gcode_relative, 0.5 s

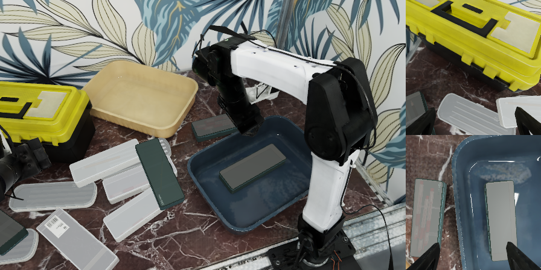R 319 -251 139, 6 -35 -93, -99 -16 0, 79. L 338 285 176, 79 9 -61, 16 -98 7, 95. Camera -134 10 704, 61 -20 -77, -30 -95 1

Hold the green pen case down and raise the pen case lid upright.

T1 G91 G1 X56.2 Y1.4 Z-19.8 A2.8 B0.6 C-3.9 S80.0
